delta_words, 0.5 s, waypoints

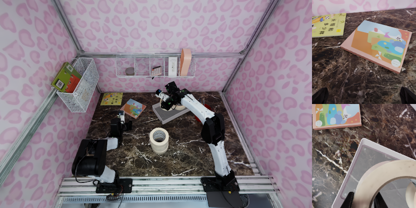R 49 743 581, -42 85 32, 61 0 79, 25. L -236 805 501, 0 46 89, 100 6 -3, 92. Camera 879, 0 78 63, 100 1 0

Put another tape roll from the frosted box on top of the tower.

R left 40 up 99 near 181 tipaway 2 ccw 5 tipleft 3 close 3 L right 0
